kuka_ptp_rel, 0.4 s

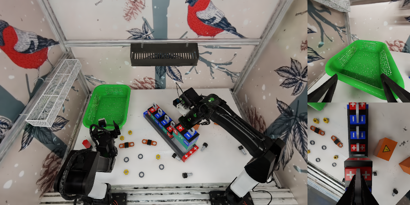R joints 38 96 99 -74 0 0, 298 -87 222, 25 19 -95, 59 -81 0, 8. L joints -5 85 11 69 -24 -1, 354 340 135, 94 32 -12, 32 -95 -2, 90. Camera -111 72 887, 64 -1 -77, -2 -100 0

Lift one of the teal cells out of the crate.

R: PTP_REL {A1 -0.97, A2 -0.48, A3 -1.14, A4 -0.18, A5 0.96, A6 2.82}
R: GRIP(0.0)
